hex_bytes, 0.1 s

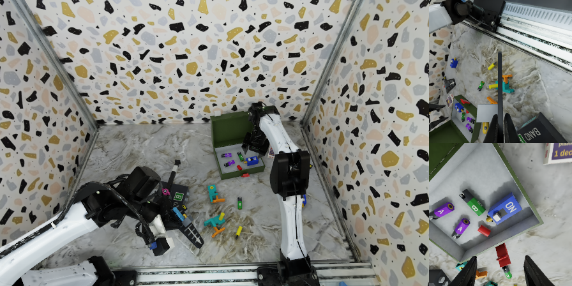R 167 762 576, -6 100 2, 92 7 -38, 53. L -111 655 232, 66 75 -6, -70 58 -42, 5. Camera 884, 0 77 64, 100 0 0

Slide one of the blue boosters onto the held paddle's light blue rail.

80D7FC8017FA7FE8E26BA800800800800800800FFF
